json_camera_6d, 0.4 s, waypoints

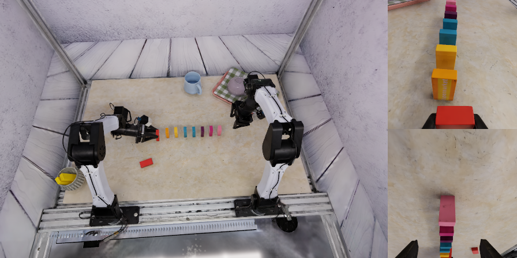R 187 -37 968, -35 48 80, 11 87 -48, 59. L -186 22 1014, 93 14 34, 7 84 -54, 29. Camera 955, 0 -48 -88
{"right": {"position": [0.187, -0.037, 0.968], "rotation": [0.931, 0.079, 0.355, 0.108, 0.872, -0.477], "gripper": 0.059}, "left": {"position": [-0.186, 0.022, 1.014], "rotation": [0.360, -0.529, -0.769, 0.067, 0.836, -0.544], "gripper": 0.029}}

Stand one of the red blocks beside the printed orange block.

{"right": {"position": [0.187, -0.037, 0.968], "rotation": [0.931, 0.079, 0.356, 0.108, 0.872, -0.477], "gripper": 0.060}, "left": {"position": [-0.185, 0.005, 1.004], "rotation": [0.274, -0.470, -0.839, 0.054, 0.879, -0.475], "gripper": 0.018}}
